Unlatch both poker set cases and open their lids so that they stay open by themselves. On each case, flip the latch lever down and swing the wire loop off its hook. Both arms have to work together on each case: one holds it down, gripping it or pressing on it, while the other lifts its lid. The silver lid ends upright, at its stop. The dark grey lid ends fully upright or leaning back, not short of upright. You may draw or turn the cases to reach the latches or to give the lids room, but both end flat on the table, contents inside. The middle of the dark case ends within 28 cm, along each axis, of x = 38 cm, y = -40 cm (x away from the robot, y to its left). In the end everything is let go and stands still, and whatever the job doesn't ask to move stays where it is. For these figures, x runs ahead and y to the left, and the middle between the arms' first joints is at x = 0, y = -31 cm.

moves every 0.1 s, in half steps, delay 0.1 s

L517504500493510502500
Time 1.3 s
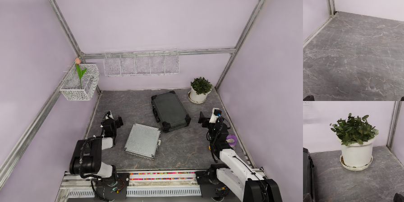C551 R589679363507515599600505492093 L421704372472540587595499531094

L532506498486518503500
L555494500483530503500
L571474507483538503500
L582456515487544505500
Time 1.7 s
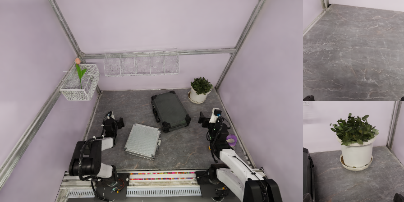C551 R589679363507515599600505492093 L424707371476545586596501527094

L588454515485548505500
L569472506485538505500
L574472504483542506495
L581466502483546506495
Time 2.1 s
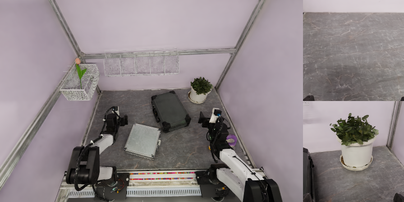C551 R589679363507515599600505492093 L436699374495549587600503504094

L594452506483552506495
L599440506485554505492
L598444502482554505495
L599452498480556506492
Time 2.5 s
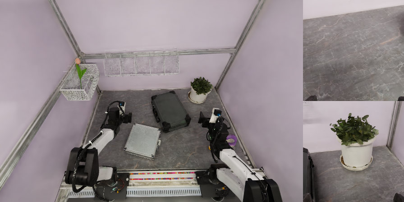C551 R589679363507515599600505492093 L449691377513555583598505481087

L596460495478556506492
L596470492475556506492
L595474491473556508492
L597470491473556508492
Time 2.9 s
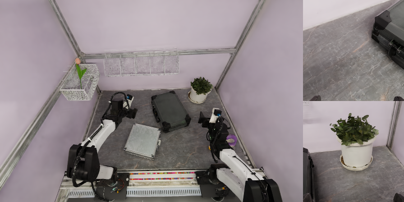C551 R589679363507515599600505492093 L464682379531561573590506457078

L595470488475556506492
L593472484475556506492
L563488477479542505492
L563488477479542505492
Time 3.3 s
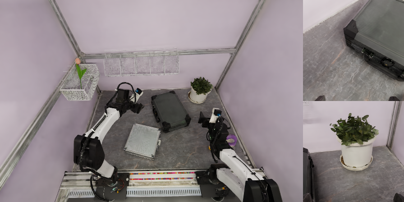C551 R589679363507515599600505492093 L478675382546567558576504435069

L563486480479540505492
L563480489482538502492
L561484489486534500492
L549492486486530500492
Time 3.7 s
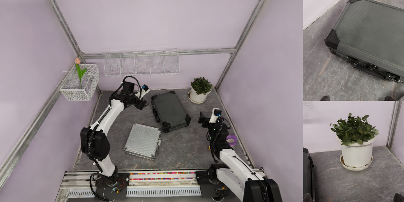C551 R589679363507515599600505492093 L487671383553572545564501423059

L545492490489528500492
L541492492492524500492
L534494488492520500492
L528500488492518500492
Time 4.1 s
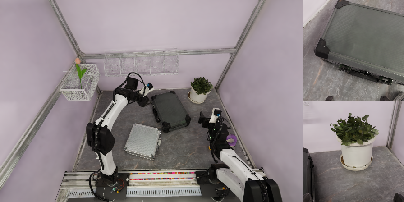C551 R589679363507515599600505492093 L493669384556573538556500417050

L525504491493516499492
L524510492491516497492
L524510495491514497492
L525508497493514499492
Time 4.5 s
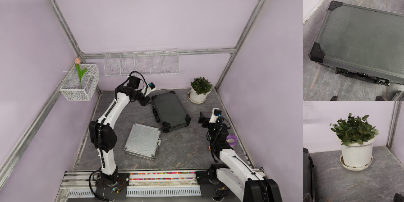C551 R589679363507515599600505492093 L495669384558575533551499414040

L522504494494512497492
L518502490494512497492
L514500488496508496492
L511500491496508496492
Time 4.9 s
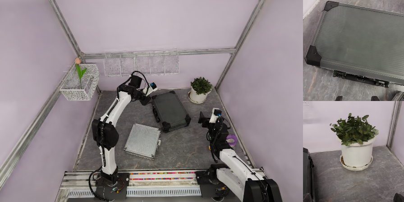C551 R589679363507515599600505492093 L497670385558575531549498413031

L511500491497506497492
L511500491497506497492
L510500493497506497492
L506500494497504497492
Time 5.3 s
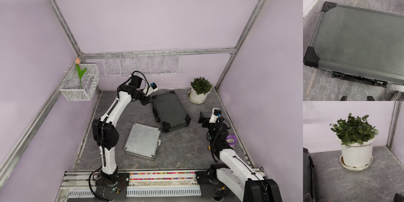C551 R589679363507515599600505492093 L498670384559575530548497412022

L503500497499502499492
L500500500500500500493
L499500501500500500494
L499500501500500500495
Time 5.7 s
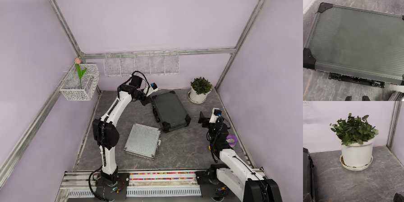C551 R589679363507515599600505492093 L499670383561575528546496411012

L499500501500500500495
L499500501500500500495
hold
hold
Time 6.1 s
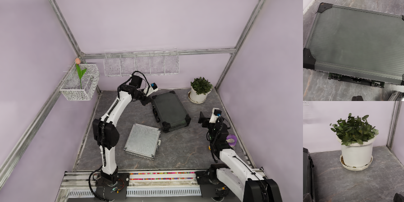C551 R589679363507515599600505492093 L499670383561575527546496411000

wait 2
R494502494498500490500 L501518496496504510500
R487502490498502479500 L504536490495508520500
R473502482498500468500 L510554490491514530500
R461504474496498460500 L512568487488518538500
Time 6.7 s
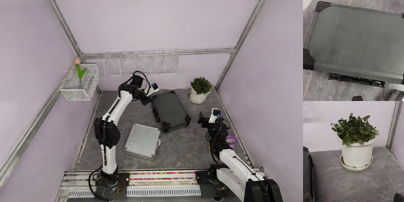C551 R587678363507514599600500493093 L500672383559577525543496410000

R454504467496498455500 L516564501494518538500
R450504463497498451500 L514560511499518535500
R451506461497498448500 L509568508499512530500
R455508460499500446500 L504578504499508524500
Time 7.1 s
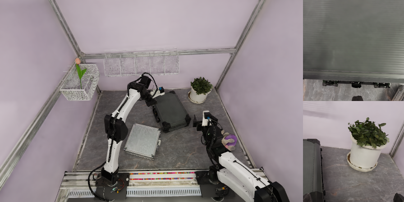C551 R576678358502513599598481501093 L505681385550585517533500406000

R459506458500502445500 L498582496496504518500
R459504458502500446500 L499580499499500513500
R458506463503500448500 L500572506500498508500
R455510468503500448500 L502560510503498506500
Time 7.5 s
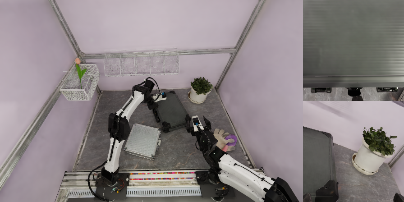C551 R565678351497511599590458508093 L506693383544589512530498405000

R449514476503500448500 L503542511507498504500
R446516481503498448500 L502542507506498503500
R445512486505498449500 L497538503504498504500
R443500490509498453500 L497526503504500504500
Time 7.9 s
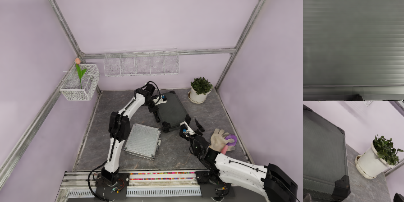C551 R554683347493514599574434515093 L506701383543589511530498405000

R438488493510496457500 L487518502506500503500
R432480496510496463500 L479520499506500503500
R438474499511496471500 L470524496504498504500
R445478497509496476500 L467524494
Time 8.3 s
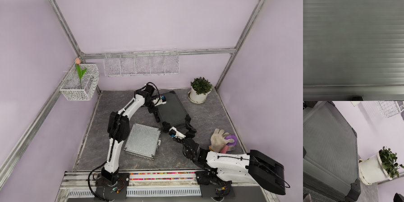C551 R543687345490517598553417519093 L506702383544589513529499404000

R469480501508500486500 L463532490500498506500
R484480502507502496500 L457538487499496507500
R496478504507504501500 L464538488500498506500
R497478503504504504500 L473524494
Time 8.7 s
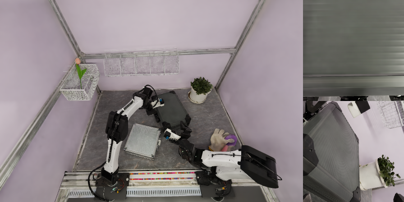C551 R539687344489516598544412519093 L502708381543590511529497404000

R497480503504502504500 L479512496506498503500
R496482502 L480506495504498501500
R496484502 L487474502508498494507
R496488502 L493448510512500487507
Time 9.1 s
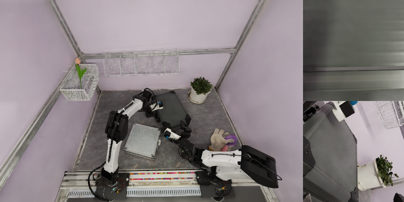C551 R538685344490515598545412518093 L500714380542590509529496404000

R499492501 L492432523518498473531
L488426533520498461529
L481436543522496454540
L481448549523498450530
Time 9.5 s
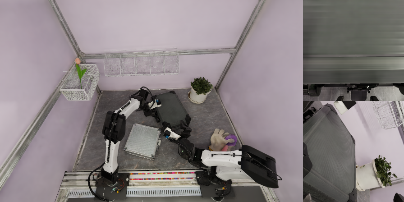C551 R538684345490514599546413517093 L498709384552584514530498405035

L483460553524500449523
L487460554529504447508
L491480547526504450500
L492506537522502454500
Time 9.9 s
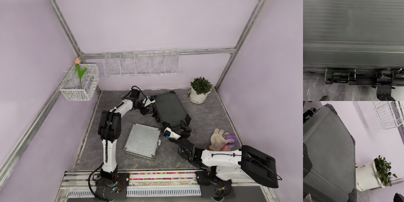C551 R538684345490514599546413517093 L494706392569569523533499405061

L513528521512504467500
L531538513505504477500
L538526509503502486500
L535516503501502490500
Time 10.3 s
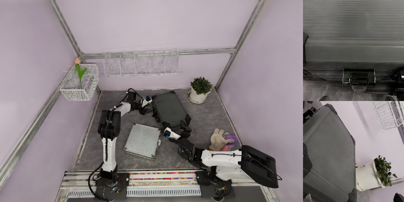C551 R538684345490514599546413517093 L494711396578556526532500405061

L525508499501502493494
L513508498500500494494
L504506498498498496495
L503506497
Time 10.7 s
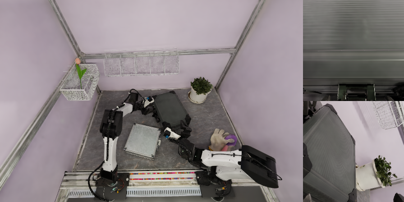C551 R538684345490514599546413517093 L498711397580554526530501405058

L501508496
L500508494
L500508494496500499491
L500506494496500499491
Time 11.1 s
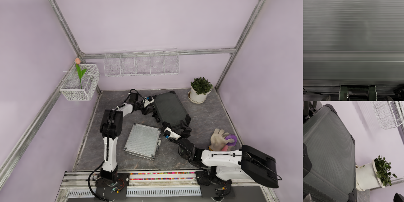C551 R538684345490514599546413517093 L498711397581553527531500405056

L500504497497500500484
L500504497497500500488
L500504497499500501493
L499504499
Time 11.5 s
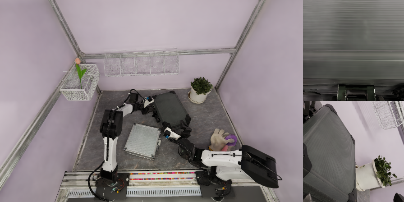C551 R538684345490514599546413517093 L498711397581553526531499405041

L499504499
hold
L499504499499500501491
L498504496499500501491
L498500493496500502486
L498498490493500504488
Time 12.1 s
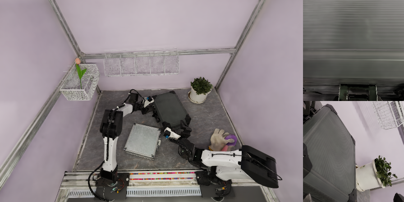C551 R538684345490514599546413517093 L498712397581553527532500405036

L498488490492500506491
L498478487489500509491
L500462489488500513490
L501448487486500514490
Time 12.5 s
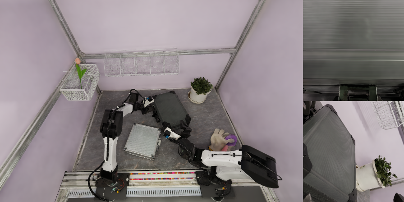C551 R538684345490514599546413517093 L498712397579555526531500405036

L508426488486498514490
L513406490486498512490
L520392491486498512490
L525382491485498510490
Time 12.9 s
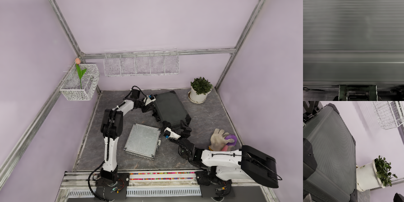C551 R538684345490514599546413517093 L498709397574563524531500405036

L524398490489498503490
L530402492491498497490
L532402495494498492490
L537396496494498492490
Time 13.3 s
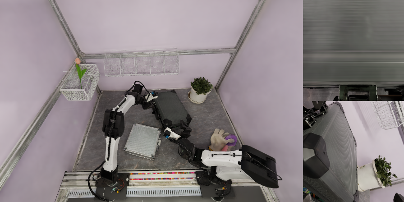C551 R538684345490514599546413517093 L499701398566572521530500405036

L537402496495498487490
L538404498498498484490
L541404500500498480490
L542404502501498479490
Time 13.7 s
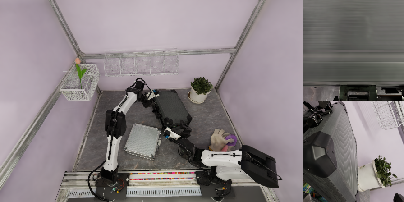C551 R538684345490514599546413517093 L499698398562576519530500405036

L544404503502498477490
L544402503504496476490
L545400505505496474490
L547400506506496473490
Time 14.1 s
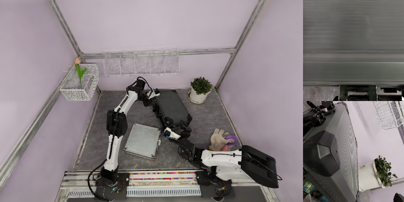C551 R538684345490514599546413517093 L500697399560578518529500404036

L545400505506496473490
L545402505508496472490
L545404505508496472490
L545404505508496472490
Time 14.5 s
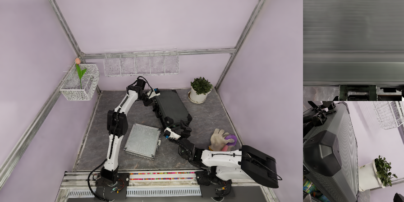C551 R538684345490514599546413517093 L500696399559578518529500404036

L545404505508496472490
L545404505508496472490
L544406506508498472490
L541412506508498472490
L535424503506500473490
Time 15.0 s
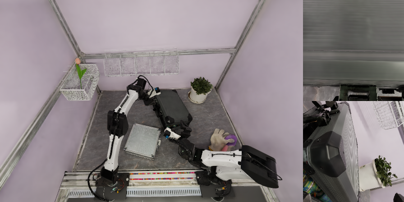C551 R538684345490514599546413517093 L502693399559578520532500405036

L530438501505502474490
L525446499505504477490
L521448498505504477490
L518450498505506480490
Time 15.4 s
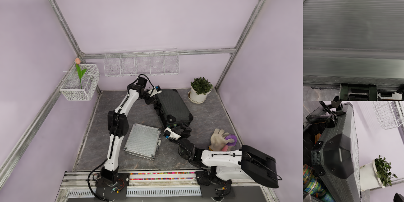C551 R538684345490514599546413517093 L504691400561576522533500406036

L515454495504506482490
L514458494502506483490
L513462493503506486490
L510466493503506486490
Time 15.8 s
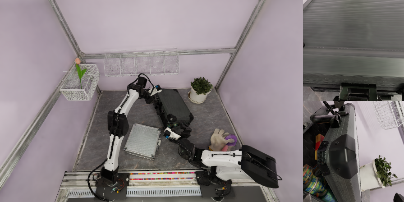C551 R538684345490514599546413517093 L505689401563574523533500406036

L508470491501506487490
L507474490501506490490
L505480489500508492490
L507486487498508493490
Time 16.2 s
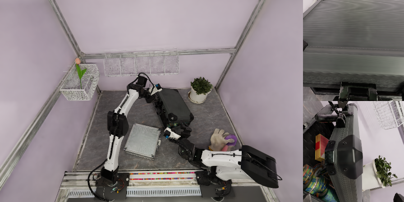C551 R538684345490514599546413517093 L506687401565572524534501406036

L505488486498508493490
L505490486498508493490
L505492486497508494490
L505492486498508496490
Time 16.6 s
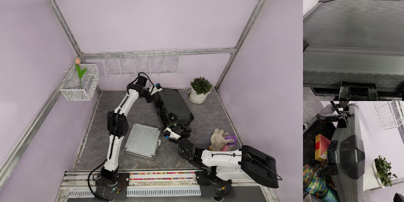C551 R538684345490514599546413517093 L506686401566572524534501406036

L504494484498508496490
L503494486498508496490
L504496487498508496490
L504498487497508497490
L504498487497508497490
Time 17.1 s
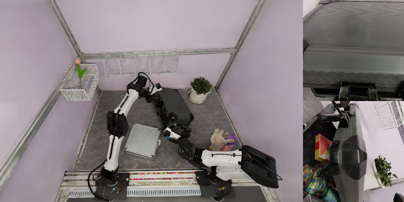C551 R538684345490514599546413517093 L506685401566571524534501406036

L504500487497508497490
L504500487497508497490
L504500487497506497490
L505500489497506497490
L505502491497506497490
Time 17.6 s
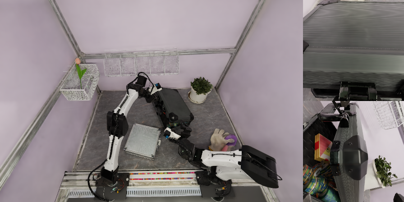C551 R538684345490514599546413517093 L506685401566571524533500406036

L505502491498506496490
L507502493498506496490
L507502493498506496490
L507502493498506496490
